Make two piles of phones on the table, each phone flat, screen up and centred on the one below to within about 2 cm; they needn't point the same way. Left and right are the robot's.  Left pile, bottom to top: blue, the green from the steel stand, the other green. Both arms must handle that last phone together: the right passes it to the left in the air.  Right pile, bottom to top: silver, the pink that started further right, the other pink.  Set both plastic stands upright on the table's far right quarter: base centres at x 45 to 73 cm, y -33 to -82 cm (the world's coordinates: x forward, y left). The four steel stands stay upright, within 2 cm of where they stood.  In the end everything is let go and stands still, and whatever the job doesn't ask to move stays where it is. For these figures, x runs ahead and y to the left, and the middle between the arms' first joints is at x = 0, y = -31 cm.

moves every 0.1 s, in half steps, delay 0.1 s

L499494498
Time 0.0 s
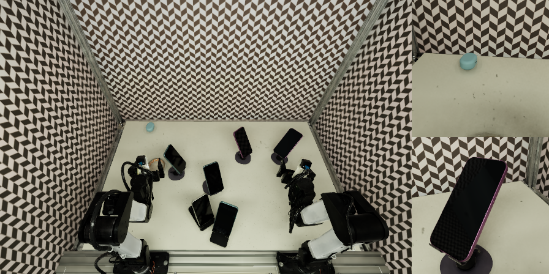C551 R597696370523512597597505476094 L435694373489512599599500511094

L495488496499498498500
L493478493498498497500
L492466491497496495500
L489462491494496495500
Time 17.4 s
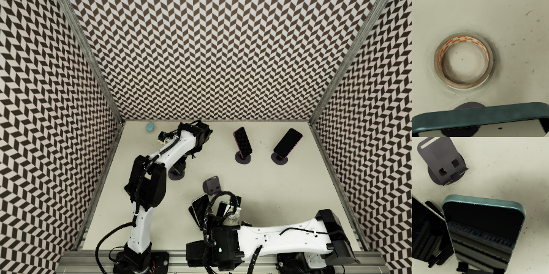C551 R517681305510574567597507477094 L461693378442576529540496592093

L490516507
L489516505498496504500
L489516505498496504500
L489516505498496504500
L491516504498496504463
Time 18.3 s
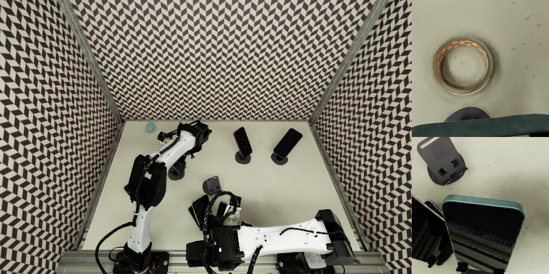C551 R517681305510574567597507477094 L459694379440575529539496592071

L500512500497500499486
L500500500
L499488498
L496466501
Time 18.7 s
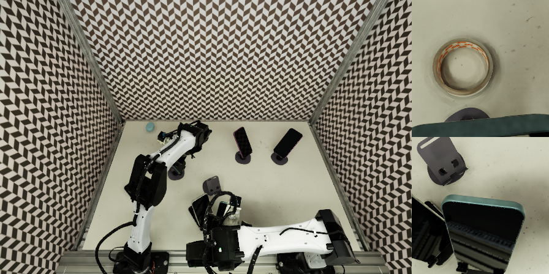C551 R517681305510574567597507477094 L459694380439574528539496592071

L493444500
L486434490494502492490
L482428478491506484490
L478436461484512477490
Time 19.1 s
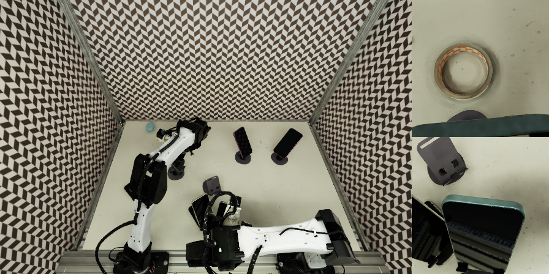C551 R517681305510574567597507477094 L458692381439575526537498593071

L476434451483516468490
L473432443484520463490
L474440438480522460490
L475456439478526457490
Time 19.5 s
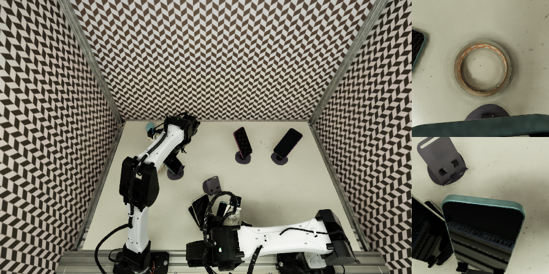C551 R517681305510574567597507477094 L452688376449584519540503592071

L478468440475528454490
L474482438474528452490
L474486440476530448490
L468500442476530448490
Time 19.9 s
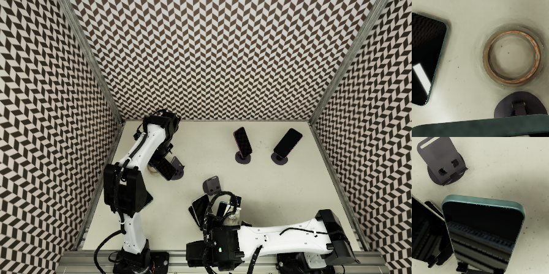C551 R517681305510574567597507477094 L444688368467594507546509588071

L464512447477532445490
L460532452479532444490
L457544459482534442490
L453560464485534443490
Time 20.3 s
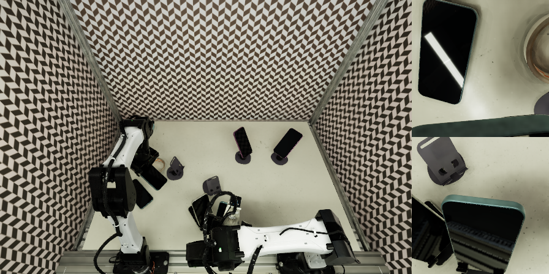C551 R517681305510574567597507477094 L431695359490599491553513584071

L452574472485534443490
L458580478487532446490
L466574482490530451490
L483544490497526461490
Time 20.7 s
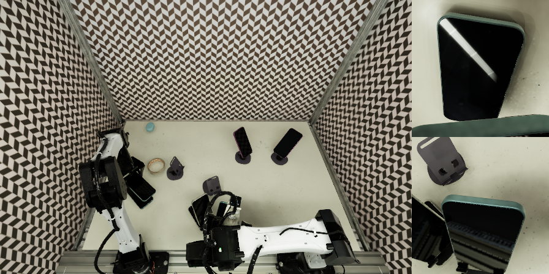C551 R517681305510574567597507477094 L419708354510597478561511579072

L497520495504522471490
L511494502507516478490
L517482508509512484490
L519478506508506487490
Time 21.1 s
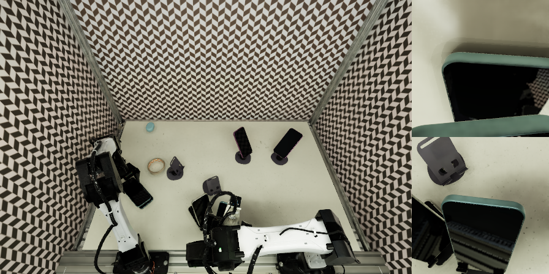C551 R517681305510574567597507477094 L414717351521594472569506572072

L519476506508504490490
L519476506508502490490
L519476506508502490490
L516478506507502493490
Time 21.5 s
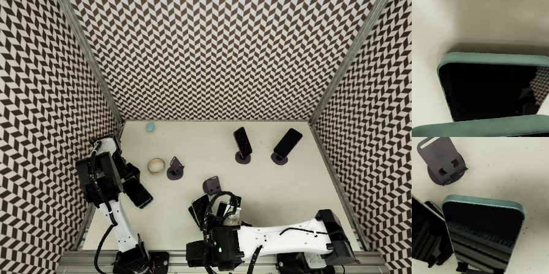C551 R517681305510574567597507477094 L415718351522594473570504571072

L512478504504502495490
L508478502
L504480502
L501486502
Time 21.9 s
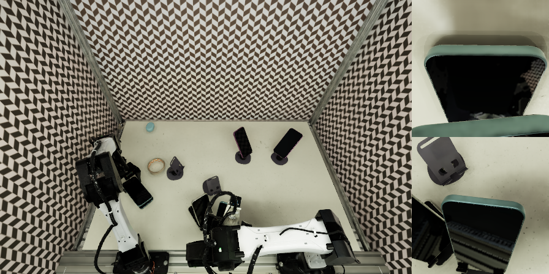C551 R517681305510574567597507477094 L416716352525593473570501571072

L500490500
L500496500
hold
hold
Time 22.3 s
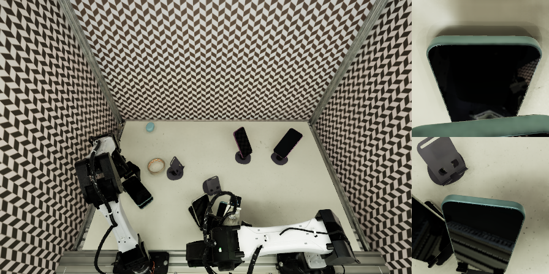C551 R517681305510574567597507477094 L416715352525593474570501571072

hold
R501512509499506498500
R502526518498510497500
R503546532495516493500
R501564543493522490500
R500570542493520490500
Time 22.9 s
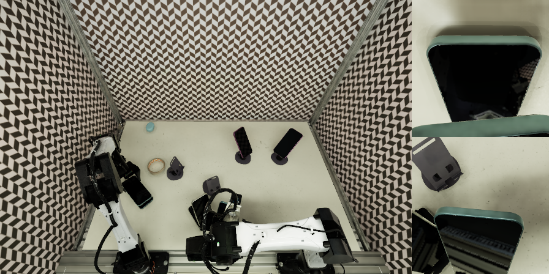C551 R519683308515573566596506472094 L416715352525593474570501571072

R498570536491516494500
R499556520492508498500
R496544512493502500500
R494534502493500500500
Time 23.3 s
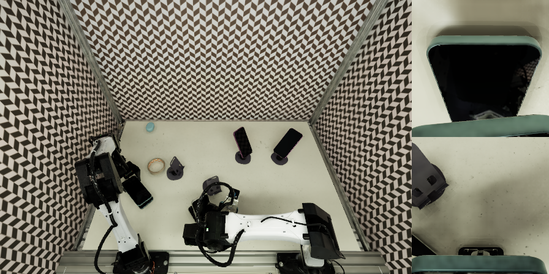C551 R520691315523573564593502464094 L416715352525593474570501571072

R493526500493500500500
R493518497493500500500
R495516496492500498500
R497516495493500497500
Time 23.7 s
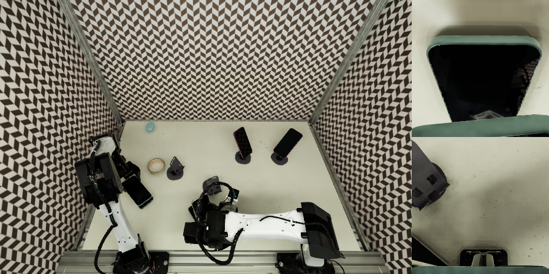C551 R519693316523573564593503464094 L416715352525593474570501571072

R498516494493500497500
R498514494493500497500
R499512496
R501506497497500499462
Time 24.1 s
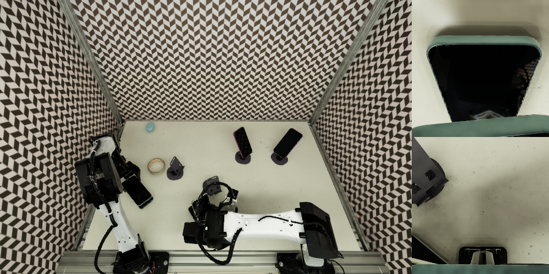C551 R519695316523574563593501464094 L416715352525593474570501571072

R500502500500500500462
R500500500500500500480
R500500500500500500486
R500500500500500500486
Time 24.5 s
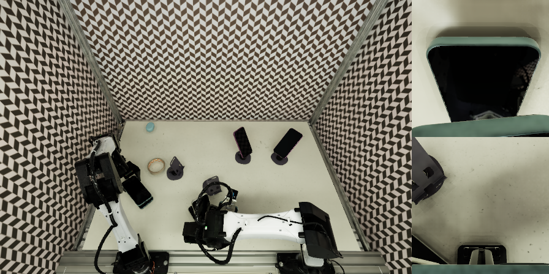C551 R519695315523575562593501464071 L416715352525593475570501571072

R500500500500500500486
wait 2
R501490502
R502480503
R502462506
R504444509
R504428517498498504490
R508418522495498506490
R513424525488496511490
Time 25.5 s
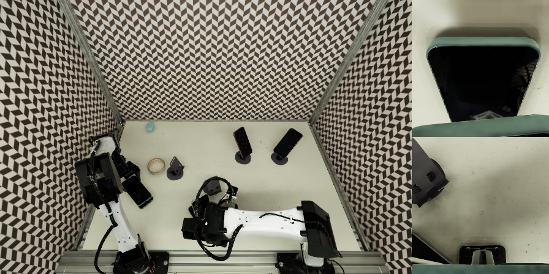C551 R519691317524576560593500463071 L416715352525593475570501571072

R515428529484494516490
R515434529480492521490
R509442528480490524490
R501448526479488526490 L500510500
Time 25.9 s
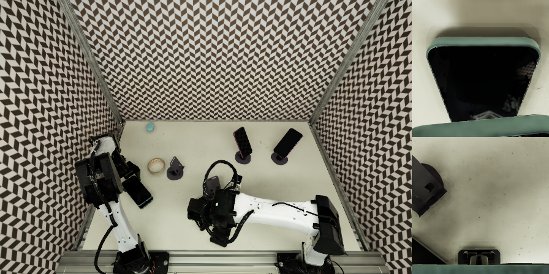C551 R522686322521583552593499463071 L416715352525593475570501571072

R497452527480488528490 L500522500
R494454531480488531490 L499534498
R493452532481488532490 L502546496
R492452535482488534490 L502548496
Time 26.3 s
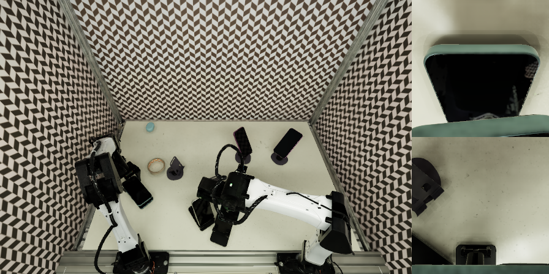C551 R526684326515590540594500465071 L416716352524594476570500571072

R491450536483486536490 L501546497
R491452540481486540490 L501540497
R493452543481484542490 L501534497
R493452546482484544490 L501526494
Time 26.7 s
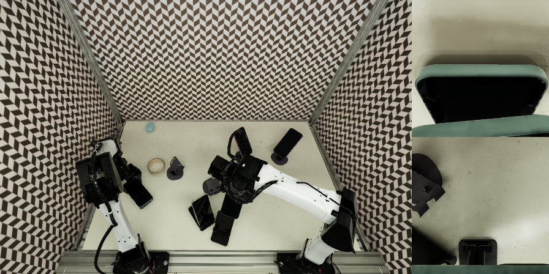C551 R529683333506596526594504465071 L416720352524594477570500571072

R488452542483484543490 L503522493
R482450534487484541490 L503520491
R474452523495484535490 L503518491493500497490
R475462517496484529490 L503518491493500497490
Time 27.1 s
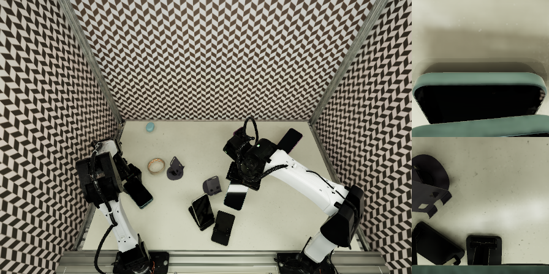C551 R532681340492599514593513465071 L416721353524594477570499571072

R480470516495486525490 L502516492
R482470520495490525490 L501510494
R486470522497492524490 L501504497
R485470520498492521490
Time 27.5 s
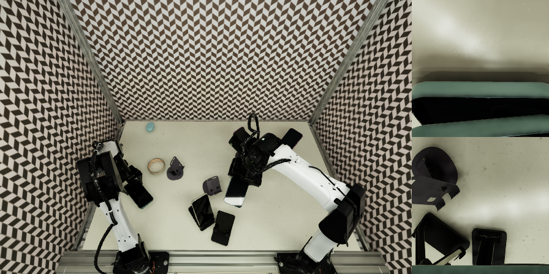C551 R533681342485598508593517468071 L416723352525593475570500571072

R483470517499492520490
R483470517499492520490
R484470511501494519490
R482470510504494517490
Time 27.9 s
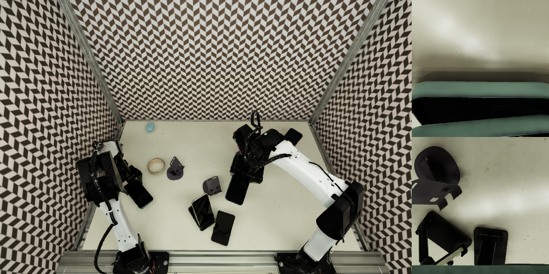C551 R533681344481598504593519469071 L416723352525593475570500571072

R480468506506496515490
R477468506507496514490
R480470506506496513490
R481470508506496513490
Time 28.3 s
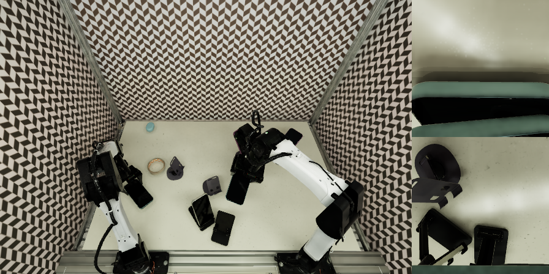C551 R533681344479598503593521469071 L416723352525593475570500571072

R483474507506498513490
R488482504506498508490
R494490502
R495490503
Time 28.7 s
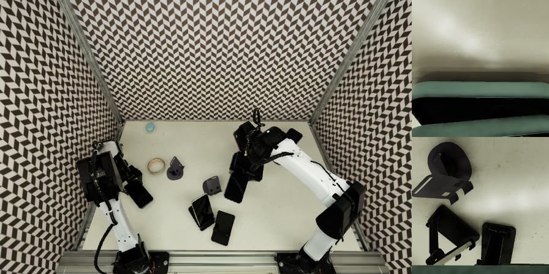C551 R532679345475597504592525471071 L416723352525593475570500571072

R498490504
R499492503
R499492503
R500492500
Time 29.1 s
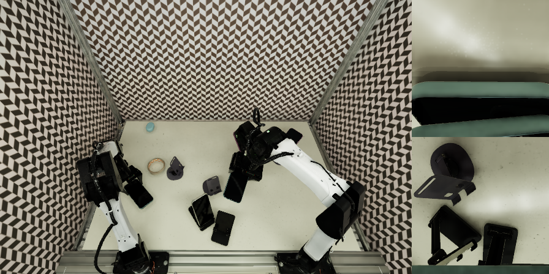C551 R531678345475597504592526471071 L416723352525593475570500571072

R502494499
R502496499
hold
hold
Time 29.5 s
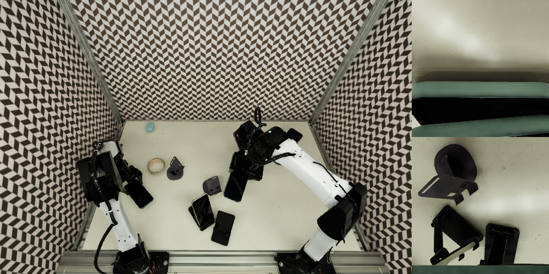C551 R531677345474596506592527471071 L416723352525593475570500571072

hold
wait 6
L500500500500500500523
L500500500500500500523
L498498501501500502517
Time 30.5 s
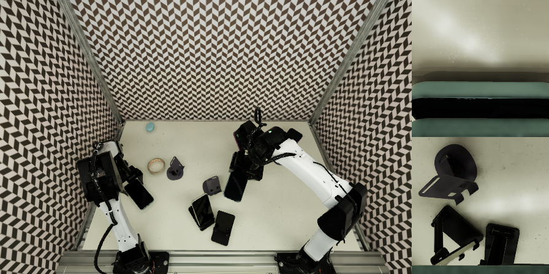C551 R531677345474596506592527471071 L416724351526593474570501571085

L496494508
L496494508
L496494508
L496482508
L496470508
L506452505507502503500
L514434500511504505500
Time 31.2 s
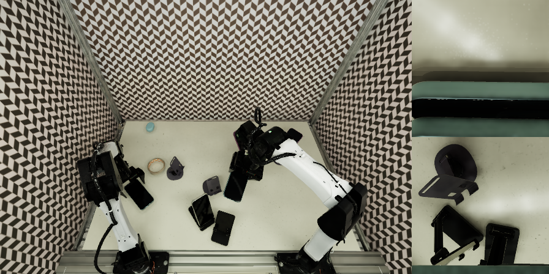C551 R531677345474596506592527471071 L416724351526593473570501571093

L542418490520512508500
L566410479530520511500
L587410467535524515500
L592416471540526516500
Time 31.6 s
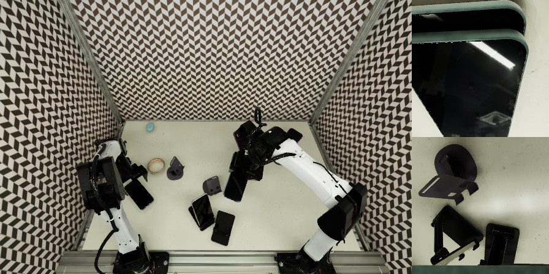C551 R531677345474596506592527471071 L424713348521596480576497565093

L588424476544524518500
L586428480546522517500
L581432480546522517500
L580432482545520515500
